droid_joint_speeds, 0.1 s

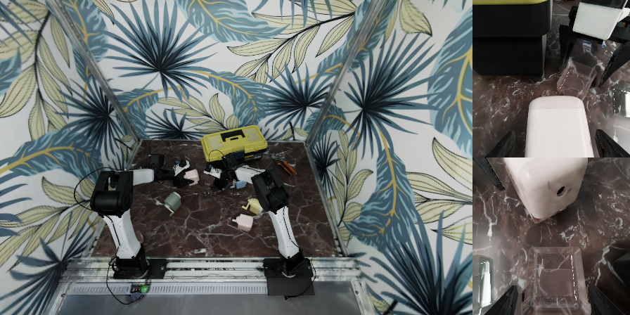R joints 29 132 89 -15 -32 -40, 418 37 22, 13 69 -71, 98 -19 -1, 71. L joints -1 116 65 -5 53 52, 428 162 62, 29 -81 -51, -94 -34 0, 79. Camera -99 -65 896, 62 -2 -79, -1 -100 2

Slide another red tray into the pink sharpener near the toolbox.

[0.00, 0.01, 0.02, -0.04, 0.00, -0.01, 0.37, 0.00, 0.01, 0.00, 0.00, -0.02, 0.00, 0.29]
